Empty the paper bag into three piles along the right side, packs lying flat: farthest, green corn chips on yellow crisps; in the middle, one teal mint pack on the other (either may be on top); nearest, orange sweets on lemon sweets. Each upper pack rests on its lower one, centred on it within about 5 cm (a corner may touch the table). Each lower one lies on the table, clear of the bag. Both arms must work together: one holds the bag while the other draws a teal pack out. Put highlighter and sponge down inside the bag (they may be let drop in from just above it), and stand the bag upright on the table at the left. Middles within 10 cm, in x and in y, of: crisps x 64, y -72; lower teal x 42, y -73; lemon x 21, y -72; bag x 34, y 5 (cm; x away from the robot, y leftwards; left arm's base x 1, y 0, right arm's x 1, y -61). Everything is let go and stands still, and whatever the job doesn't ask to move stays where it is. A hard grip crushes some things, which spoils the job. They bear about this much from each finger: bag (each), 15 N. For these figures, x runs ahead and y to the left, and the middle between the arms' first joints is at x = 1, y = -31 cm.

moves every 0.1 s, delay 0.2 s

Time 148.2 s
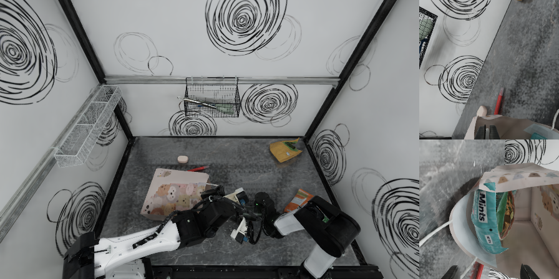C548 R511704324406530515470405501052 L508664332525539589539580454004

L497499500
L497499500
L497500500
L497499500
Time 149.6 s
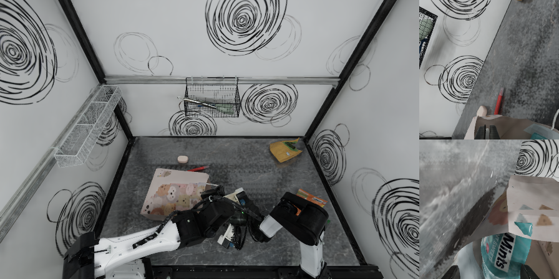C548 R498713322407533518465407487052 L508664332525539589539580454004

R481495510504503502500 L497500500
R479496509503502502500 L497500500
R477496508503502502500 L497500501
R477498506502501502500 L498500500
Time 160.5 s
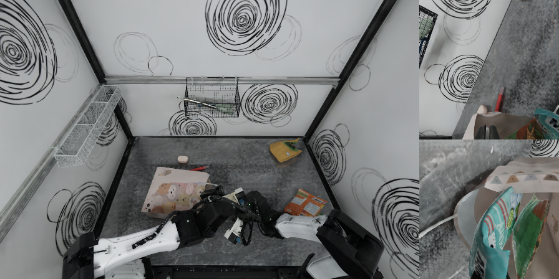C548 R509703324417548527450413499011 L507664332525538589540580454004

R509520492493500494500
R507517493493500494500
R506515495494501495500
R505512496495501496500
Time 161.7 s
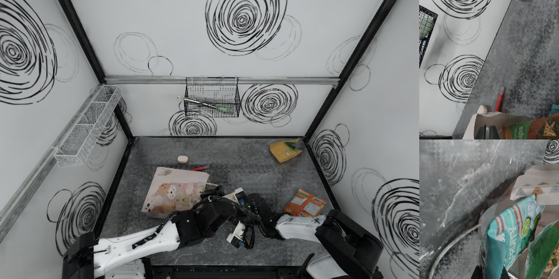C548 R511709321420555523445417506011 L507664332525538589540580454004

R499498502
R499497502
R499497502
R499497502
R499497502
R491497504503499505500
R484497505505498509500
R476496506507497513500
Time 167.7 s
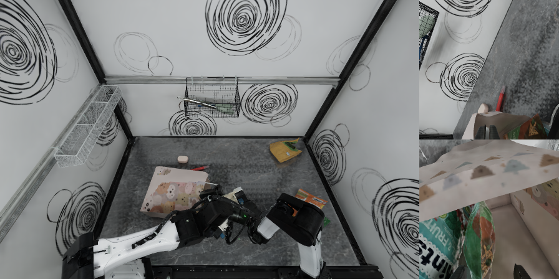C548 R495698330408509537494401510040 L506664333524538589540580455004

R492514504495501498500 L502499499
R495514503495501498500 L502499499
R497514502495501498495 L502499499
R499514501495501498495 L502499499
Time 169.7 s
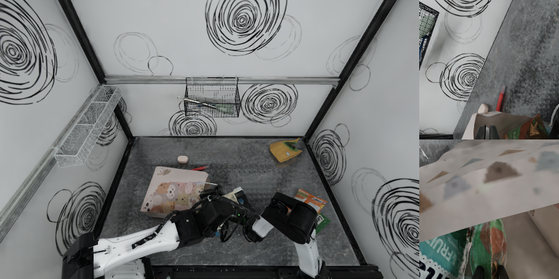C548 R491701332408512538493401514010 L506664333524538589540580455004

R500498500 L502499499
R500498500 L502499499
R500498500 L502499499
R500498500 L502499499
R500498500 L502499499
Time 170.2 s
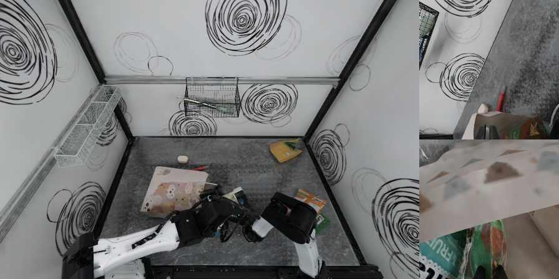C548 R491701332408512538493401514008 L506664333524538589540580455004

R500498500 L502499499
R500498500 L502499499
R500498500 L502499499
R500498500 L502499499
L502499499
L502499499
R504488498502495500500 L502499499
R508479495504491500500 L502499499
R519472491505488500500 L502499499
R531468488506486500500 L502499499
R526478487504488499500 L502499499
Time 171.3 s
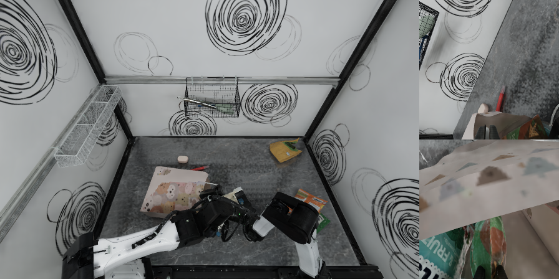C548 R492699332407511535493401513008 L506664333524538589540580455004

R528486485503489497500 L502499499
R532492484503490495500 L502499499
R535493484502491494500 L502499499
R539489489503495494500 L502499499
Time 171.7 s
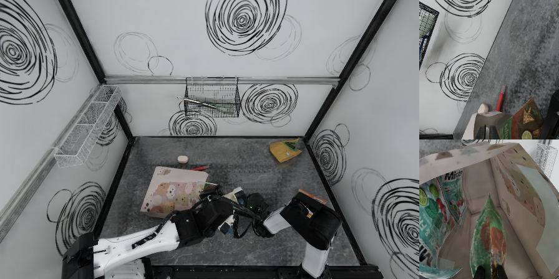C548 R501690331404508528494400507008 L506664333524538589540580455004

R539490488502496494500 L502499499
R541495487500497493500 L502499499
R541494495497506494500 L502499499
R539493502494514495500 L502499499
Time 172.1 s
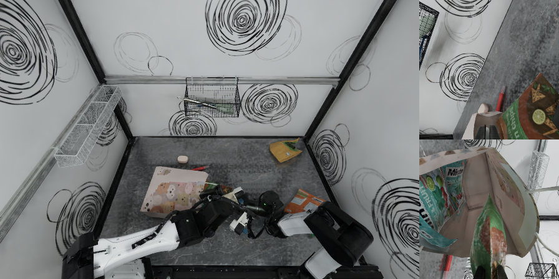C548 R513684329404509526491400502008 L506664333524538589540580455004

R528497505494514496500 L502499499
R528501514492518496500 L502499499
R530506520489522496500 L501499499
R536506526488526497500 L501499499
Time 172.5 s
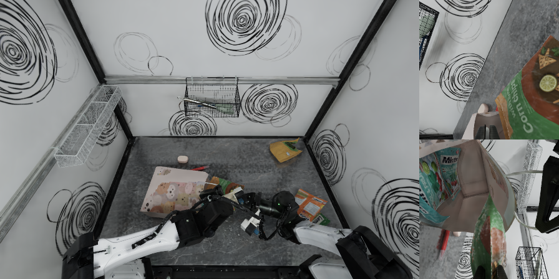C548 R523678328406510534490400502008 L506664333524538589540580455004

R538503530489528499500 L502499499
R538506534489529499500 L501499499
R537508537489529499500
R528504528492522499500 L502499499
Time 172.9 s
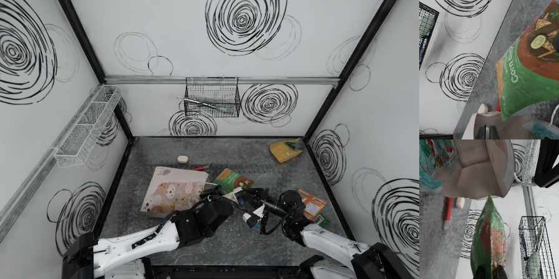C548 R532676336417513554491401510008 L506664333524538589540580455004

R528498530495521499500 L502499499
R529495534497521500500
R527495531497519500500
R527499533497520500500
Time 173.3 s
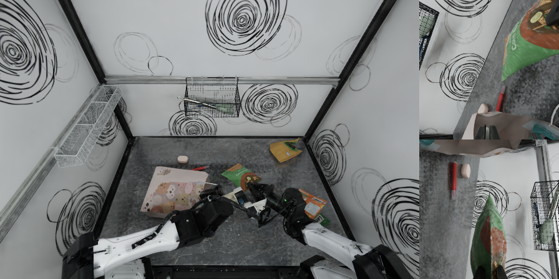C548 R540678345432519570492402519008 L506664333524538589540580455004

R528501535497521499500
R527500534497519499500 L501499499
R530498536498520499500
R531497537498521500500 L501499499
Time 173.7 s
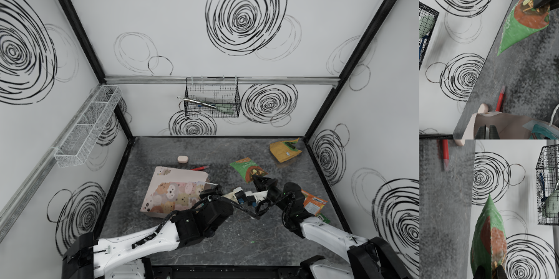C548 R547679356446522581495403523008 L507664333524538589540580455004

R530499536498520500500 L502499499
R531500536498520500500 L501499499
R533498537498521499500 L501499499
R532497536499520499500
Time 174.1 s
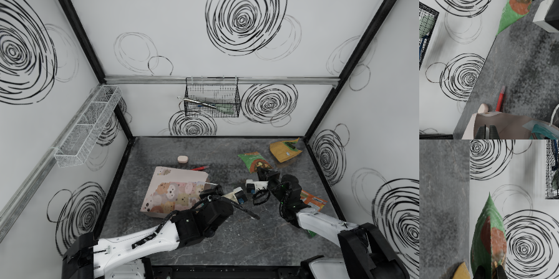C548 R554680367462524589498403525008 L507664333524538589540580455004

R533497537499521499500
R534500536498521500500 L502499499
R534501535498521500500 L501499499
R535501535498521500500
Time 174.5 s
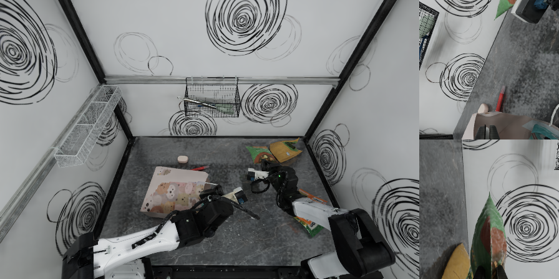C548 R562681379480526595501404526008 L507664333524538589540580455004

R536501535498521499500
R536502533497521499500 L501499499
R537503532497521499500
R538504532497522499500
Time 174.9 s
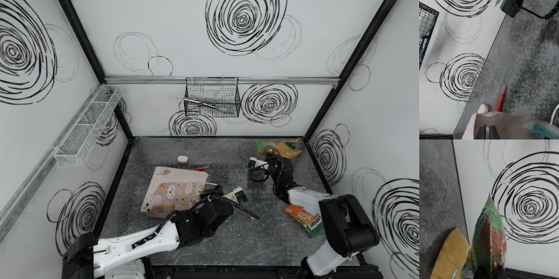C548 R571682391498527596505404527008 L507664333524538589540580455004

R537505530497521499500
R539506529497522499500
R540507528497522499500
R538506525497521499500 L501499499
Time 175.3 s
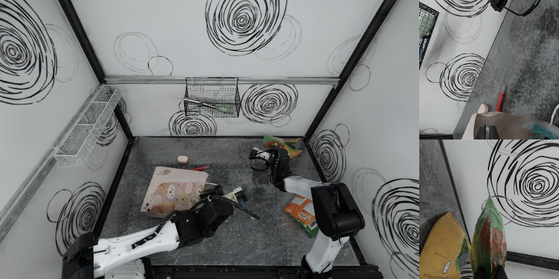C548 R580683402517528594509404527008 L507664333524538589540580455004

R539508524497522499500
R538508521497521499500
R536508520497520499500 L501499499
R529507511497515499500 L502499499
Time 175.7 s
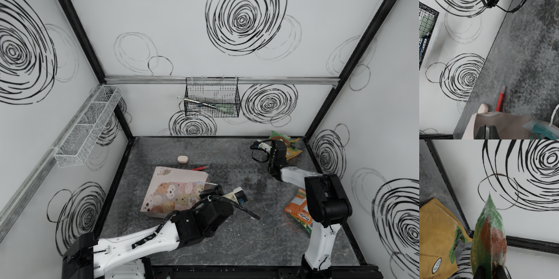C548 R589685412535528589513404525008 L507664333524538589540580455004

R526506507497514499500
R523506506497512499500
R521505508498512499500
R520505506498511499500
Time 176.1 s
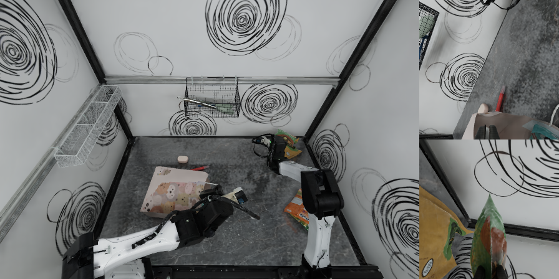C548 R596687418547529583516404524008 L507664333524538589540580455004

R519505503498510499500
R518504503498508499500
R517503503498508499500
R517503503498508499500
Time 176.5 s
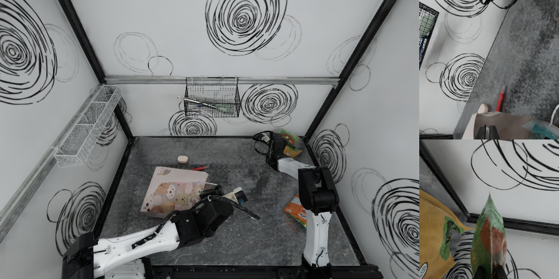C548 R599688420554529579517404523008 L507664333524538589540580455004

R516503503498508499500
R513503501498506499500
R511502499498505500500
R509502498498504500500
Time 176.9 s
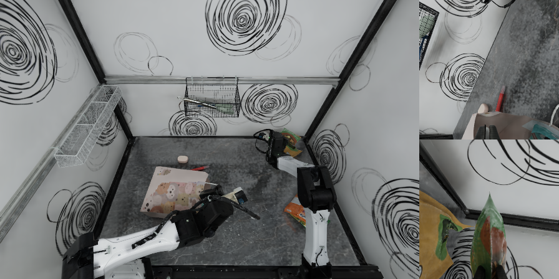C548 R602688422558528576517404523008 L507664333524538589540580455004

R509501499499503500500
R508500499
R508500499
R507500499
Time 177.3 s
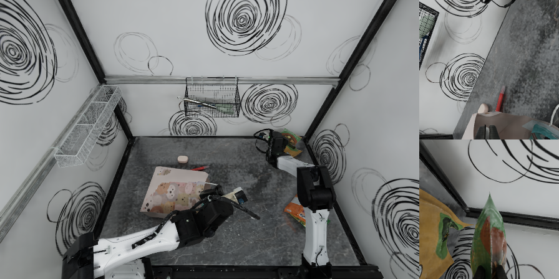C548 R602689422559529576517404523008 L507664333524538589540580455004

R504501499
R502501500
hold
hold
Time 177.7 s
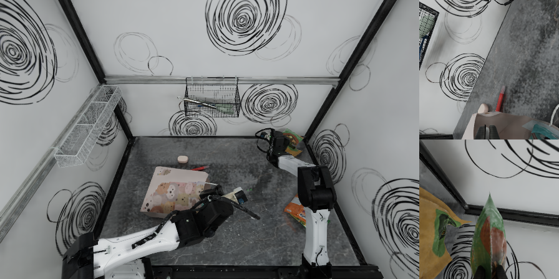C548 R604688422561529574518404523008 L507664333524538589540580455004

hold
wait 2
R501513504
R503526509
R504537512
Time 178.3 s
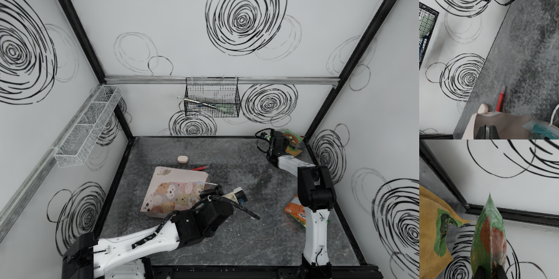C548 R605689422561529574518404523008 L507664333524538589540580455004

R505541513
R503532510
R500521509504499500500
R498513504502498500529
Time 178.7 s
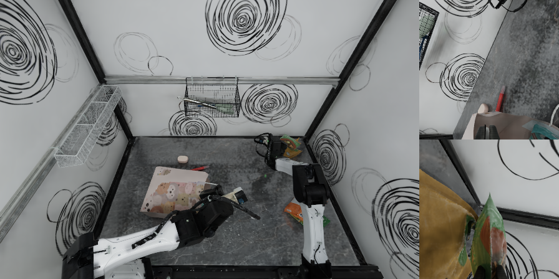C548 R606702424562531572518405526008 L507664333524538589540580455004

R497511501500498500529
R496508499500498500517
R495504499
R492505495
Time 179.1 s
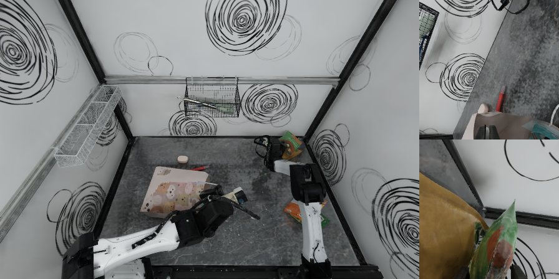C548 R607706426562530573518404524036 L507664333524538589540580455004

R488508490
R484510482
R481507479
R479501480
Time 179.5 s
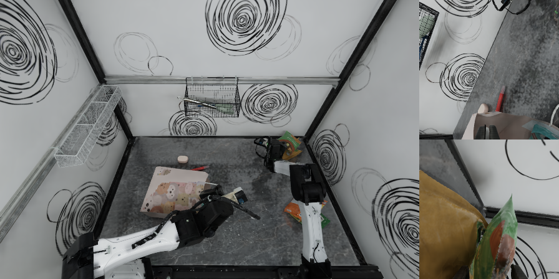C548 R607707425562529573518404523036 L507664333524538589540580455004

R481500481
R483501483498498500500
R485500484497498500500
R486501485497498500500
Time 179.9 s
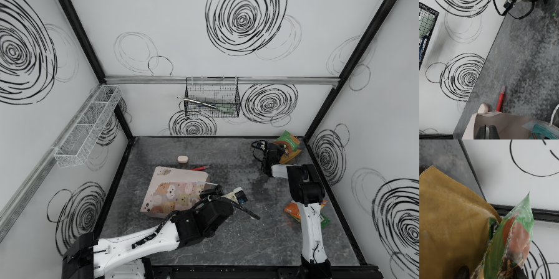C548 R603709420563527573518404520036 L507664333524538589540580455004

R486501486497497500500
R485501487497497500500
R485500487497497501500
R486499489498497501500
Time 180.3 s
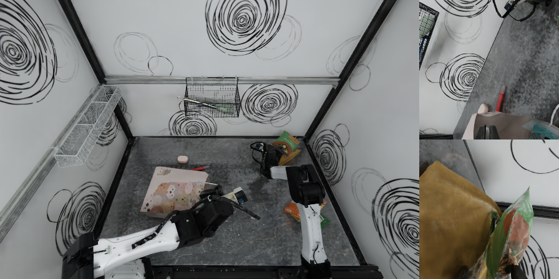C548 R601709417564527572518404521036 L507664333524538589540580455004

R490493492
R494489495
R495488496
R495487496
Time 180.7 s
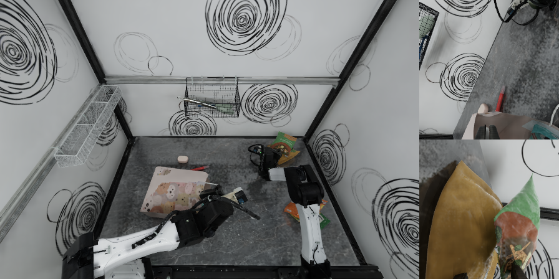C548 R599712415562530572518404524036 L507664333524538589540580455004

R495487496
R496488497
R496491498
R498496499
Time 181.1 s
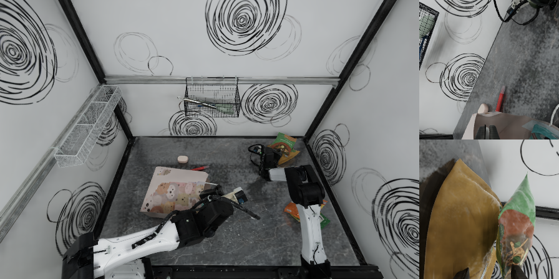C548 R598710415562530573518404524036 L507664333524538589540580455004

hold
R500503500
R500502500
hold
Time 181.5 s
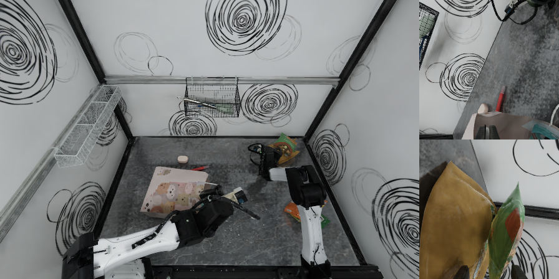C548 R598708414562529573518404523036 L507664333524538589540580455004

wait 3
R492489495499496500514
R485477489499493500514
R474473483498485500508
R464471483499479501500
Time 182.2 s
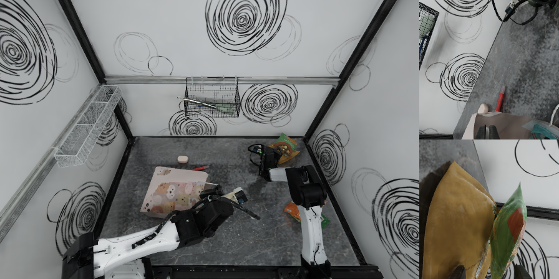C548 R597709413560530574518405525045 L507664333524538589540580455004

R460480482498474500500
R458488482498472500500
R458492481499471499500
R457490481500471499500
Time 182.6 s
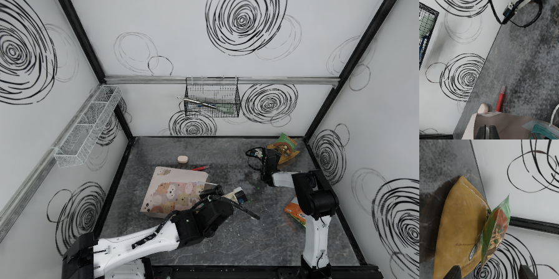C548 R587702405545534583515406531049 L507664333524538589540580455004

R456487480501470500500
R455484479502470500500
R455485477503469500500
R456488476503469500500
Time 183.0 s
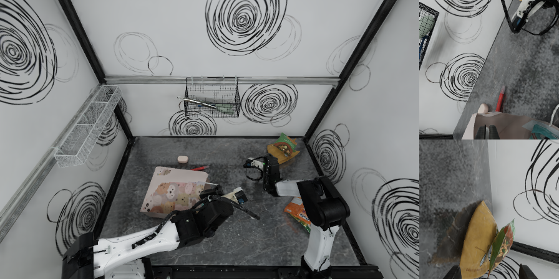C548 R576702396520539590506408538049 L507664333524538589540580455004

R457491474502469499500
R457492473502469499500
R467491482503477499500
R467491481504477500500
